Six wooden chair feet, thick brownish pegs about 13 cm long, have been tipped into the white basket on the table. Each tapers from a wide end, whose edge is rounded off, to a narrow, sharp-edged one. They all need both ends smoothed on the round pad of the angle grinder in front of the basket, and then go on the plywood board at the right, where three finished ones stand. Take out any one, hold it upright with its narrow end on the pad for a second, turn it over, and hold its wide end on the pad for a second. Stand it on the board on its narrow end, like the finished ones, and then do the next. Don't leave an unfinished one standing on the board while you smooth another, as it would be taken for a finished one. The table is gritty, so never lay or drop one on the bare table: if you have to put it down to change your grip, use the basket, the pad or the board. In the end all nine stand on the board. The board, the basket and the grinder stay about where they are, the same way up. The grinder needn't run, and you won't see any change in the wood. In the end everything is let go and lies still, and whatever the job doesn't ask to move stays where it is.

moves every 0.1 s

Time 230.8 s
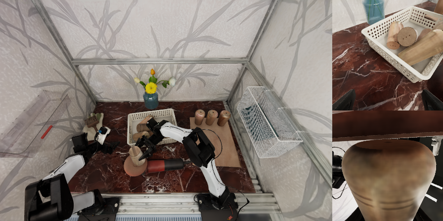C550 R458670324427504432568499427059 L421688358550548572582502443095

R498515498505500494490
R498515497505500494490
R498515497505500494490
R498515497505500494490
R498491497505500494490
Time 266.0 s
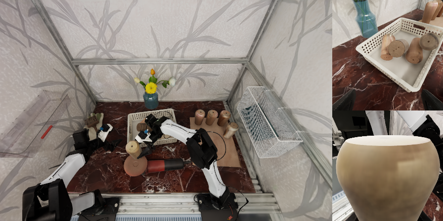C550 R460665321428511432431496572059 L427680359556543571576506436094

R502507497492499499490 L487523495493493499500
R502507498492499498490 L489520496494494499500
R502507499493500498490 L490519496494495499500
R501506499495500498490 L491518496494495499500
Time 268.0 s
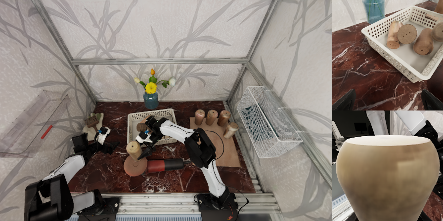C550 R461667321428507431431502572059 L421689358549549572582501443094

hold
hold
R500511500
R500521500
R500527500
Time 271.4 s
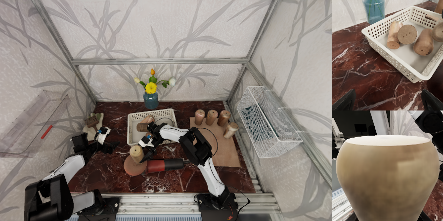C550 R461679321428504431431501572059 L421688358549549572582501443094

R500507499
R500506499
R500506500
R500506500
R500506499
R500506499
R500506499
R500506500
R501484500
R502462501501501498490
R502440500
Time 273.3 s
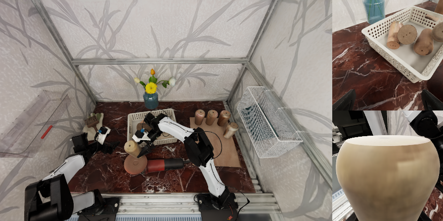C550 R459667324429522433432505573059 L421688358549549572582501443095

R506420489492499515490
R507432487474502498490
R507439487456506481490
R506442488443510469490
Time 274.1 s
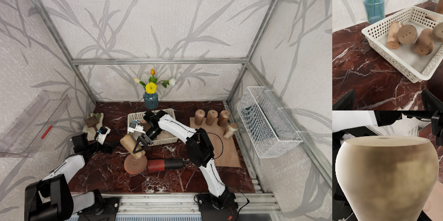C550 R459660324428522434483586548059 L421688358549549572582501443095

R504445491431513457490
R504445491431513457490
R503445491431513457490
R502445492431514457490
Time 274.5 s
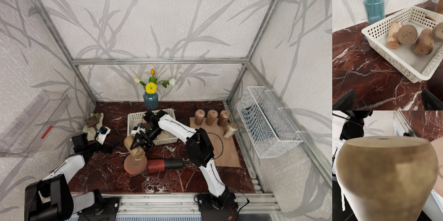C550 R458661325428524435539591490059 L421688358549549572582501443095

R502445493431514457490
R502446493432514457490
R503445491432513457490
R504445491439512465490
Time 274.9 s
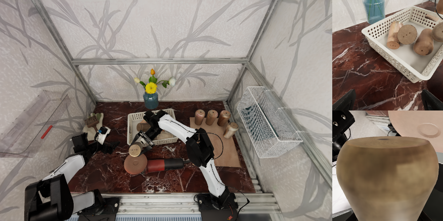C550 R457662326429526435569538439059 L421688358549549572582501443095

R504445491446510471490
R503455491461506486490
R503462490474503498490
R503467490482501507490
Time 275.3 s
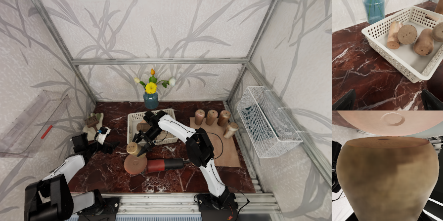C550 R457665326429526434568499427059 L421688358549549572582501443095

R502470490486500511490
R501465491489500514490
R500460492491500515490
R501457493492499516490
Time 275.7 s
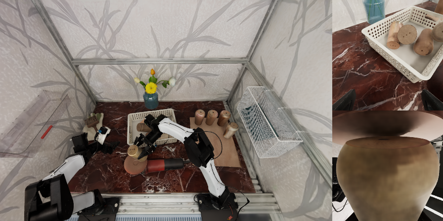C550 R458671325429526434567493426059 L421688358549549572582501443095

R501455492493499516490
R501458492493498516490
R501461492493498516490
R501461492493498516490
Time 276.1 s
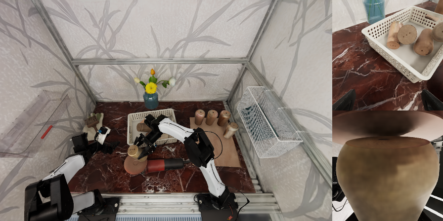C550 R458671325429525434567494426059 L421688358549549572582501443095

R501460492492499515490
R500461493492499515490
R501461492492499515490
R500461492493498515490
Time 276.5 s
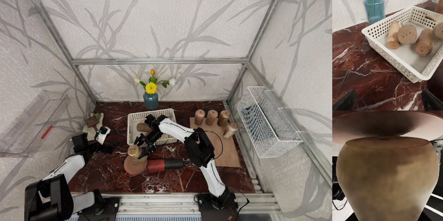C550 R458671326429524434566494425059 L421688358549549572582501443095

R500461491494498515490
R500461492494498514490
R500462492494498514490
R501463493493498513490
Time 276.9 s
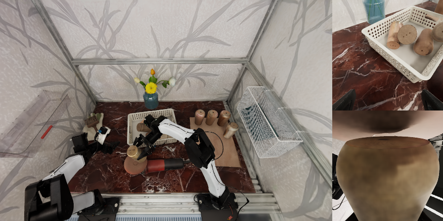C550 R457669324429522433568497427059 L421688358549549572582501443095

R503466498492499511490
R503473500493500509490
R502480501493500506490
R501487500494500504490
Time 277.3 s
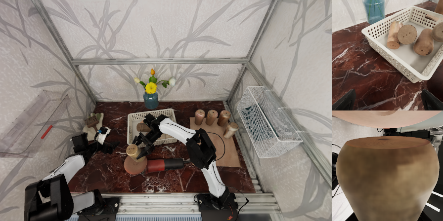C550 R457663322428515432569499428059 L421688358549549572582501443095

R501492501496500503490
R500496502497501502490
R500498502
hold
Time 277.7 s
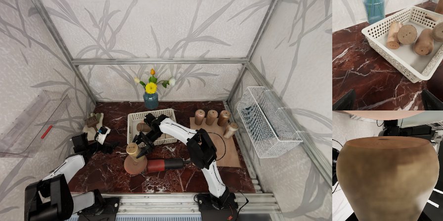C550 R457660323428511432569499427059 L421688358549549572582501443095

hold
R500503500
R500504500
R500503500
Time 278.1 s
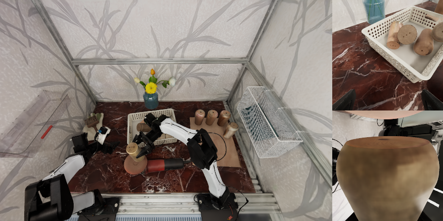C550 R457660323428511432568499427059 L421688358549549572582501443095

R500502500
hold
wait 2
R502510501
R503518502
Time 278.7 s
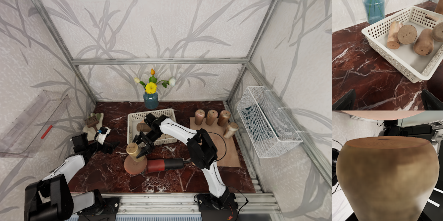C550 R457661323427511432568499427059 L421688358549549572582501443095

R503519502
R502523502
R500526501
R499529501498500497490
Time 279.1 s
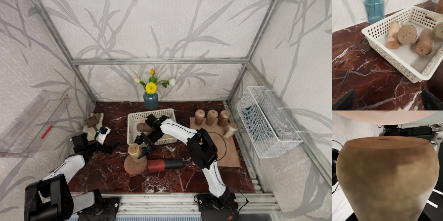C550 R459663323427511432568500427059 L421688358549549572582501443095

R498528502499500497490
R497526503
R497525503
R497526503
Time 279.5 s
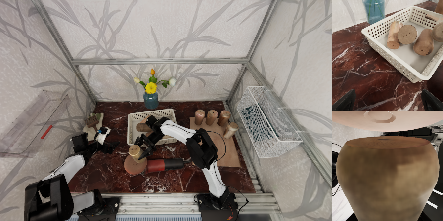C550 R459666323427511432568501427059 L421688358549549572582501443095

R497527503498500497490
R497526503498500497490
R497523503498500497490
R497520502498500497490
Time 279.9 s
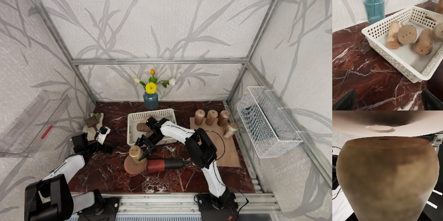C550 R459668323427511432568501427059 L421688358549549572582501443095

R498518502498500497490
R498518502498500497490
R498516502498500497490
R498516502498500497490
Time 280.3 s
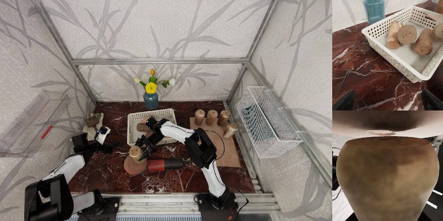C550 R459669323427511432568501427059 L421688358549549572582501443095

R498515502498500497490
R499510501
R498511500501500497490
R499510500502500497490
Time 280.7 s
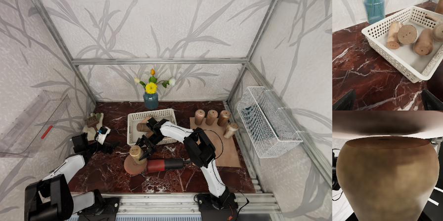C550 R459670324427508432568498427059 L421688358549549572582501443095

R499510501502500497490
R499510501503500497490
R499510500503500497490
R499510500504500497490
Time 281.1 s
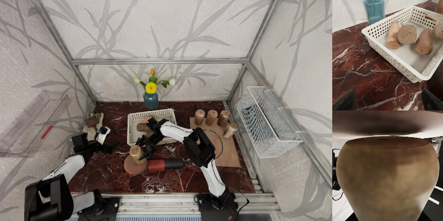C550 R459670324427507432568498426059 L421688358549549572582501443095

R499509500504500497490
R499509500503500498490
R499508500503500498490
R499508500503500498490
R499508500503500498490
R499508500503500498490
R499508500503500498490
R500508500503500498490
R500508499503500497490
R500508500503500498490
R499508500503500498490
R499508500503500498490
R499508500503500498490
R499484500503500497490
R499459500503500497490
R500439500506501494490
R504421501507501495490
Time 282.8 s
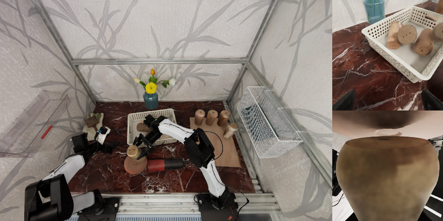C550 R456667325429523434568501427059 L421688358549549572582501443095

R508426497
R523424495501503497490
R537431495501506493490
R534437494500506496490
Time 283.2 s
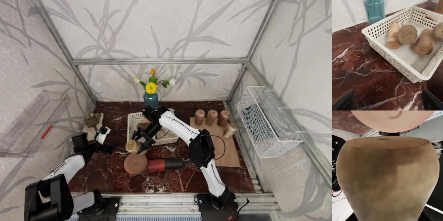C550 R459657328431539439566501425059 L421688358549549572582501443095

R541438496502508499490
R547444493504509500490
R546449492504509500490
R548456494505509500490
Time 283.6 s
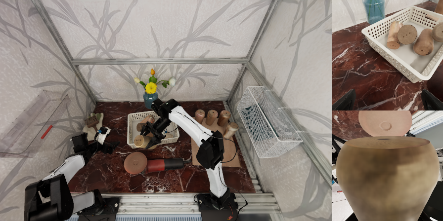C550 R472652332430552450559502420059 L421688358549549572582501443095

R548463495507509499490
R543468493505508499490
R543472493507509498490
R543474493508509498490
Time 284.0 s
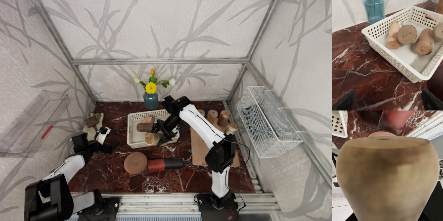C550 R485653335434565462553504415059 L421688358549549572582501443095

R539474491507508499490
R539476493509508499490
R539480494509508497490
R534481492508507498490
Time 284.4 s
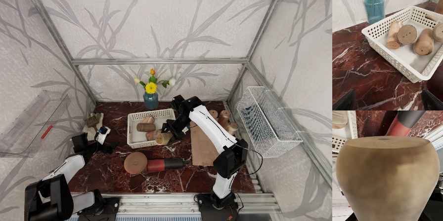C550 R498655338441577475547507412059 L421688358549549572582501443095

R535482494509507497490
R537485494510507496490
R533484493509507497490
R534485494510507496490
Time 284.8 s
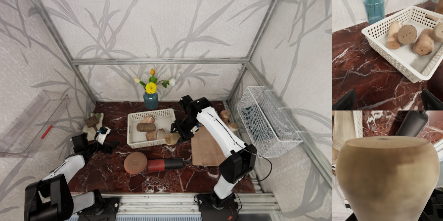C550 R510658340451586486542509410059 L421688358549549572582501443095

R535487495511507495490
R529487494510506496490
R532489496511506495490
R533490498512506493490
